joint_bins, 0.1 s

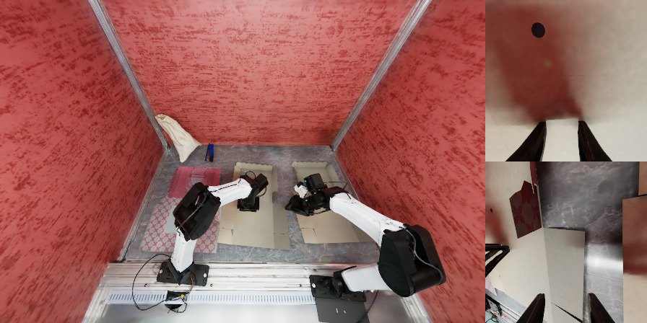R joints 18 90 56 -40 -24 26, 281 -144 69, 11 46 -88, -5 -88 -46, 40. L joints -41 116 81 -53 0 -40, 286 57 16, 1 -2 -100, -1 -100 2, 30. Camera -43 67 800, 63 4 -77, 8 -100 1

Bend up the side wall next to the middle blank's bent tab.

128 128 120 137 128 128 116 128 128 128 128 128 128 86
